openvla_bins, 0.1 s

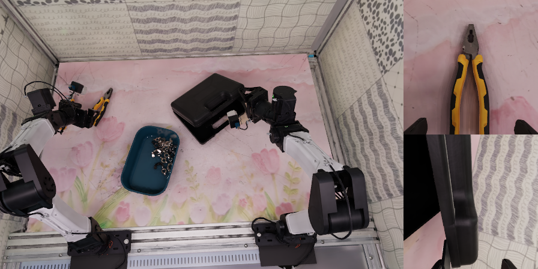R 142 -132 873, -53 -52 67, -23 -67 -70, 50. L -427 -92 956, 24 -30 93, 93 34 -13, 77. Camera 924, 0 -38 -92

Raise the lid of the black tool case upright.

124 123 129 128 128 125 136 128 129 134 129 127 127 214
